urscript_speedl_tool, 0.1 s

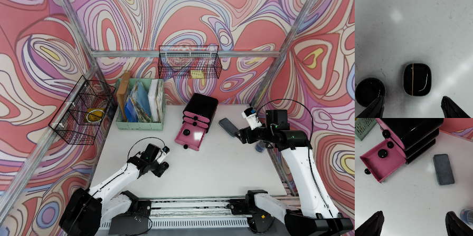R 320 589 408, -27 73 63, 92 0 39, 73. L -102 817 332, 29 89 36, 73 3 -68, 68. Camera 881, 0 77 64, 100 0 0

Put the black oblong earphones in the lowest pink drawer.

speedl(in_tool([0.000, 0.000, 0.000, 0.00, 0.00, 0.00]), a=5) # right
rq_move(59) # right
speedl(in_tool([0.000, 0.000, 0.000, 0.00, -0.03, -0.05]), a=5) # left
rq_move(72) # left
